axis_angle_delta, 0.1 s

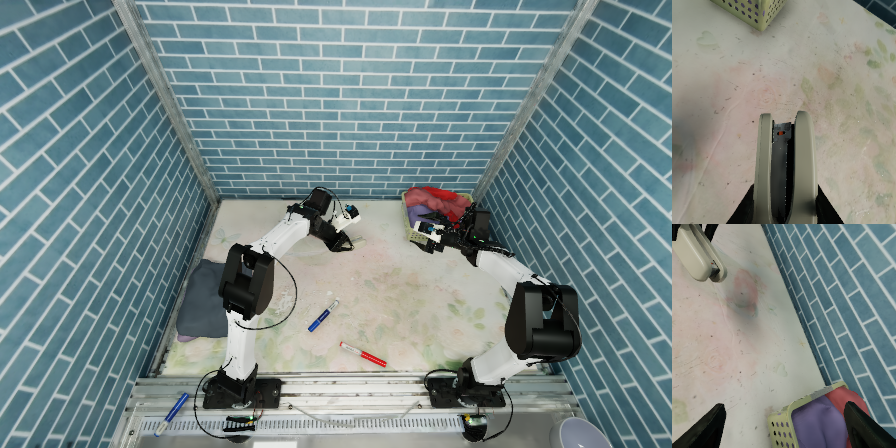R 433 -213 198, 61 67 -42, 74 -29 61, 82. L 407 11 149, 8 -68 -72, -87 -41 28, 37. Camera -125 69 895, 64 -2 -77, -1 -100 2

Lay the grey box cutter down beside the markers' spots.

right position: -3.9 6.4 0.7; rotation: -0.27 -0.73 0.62 21.7; gripper: 8.4
left position: -4.2 0.5 3.8; rotation: -0.48 0.33 -0.81 12.2; gripper: 0.0
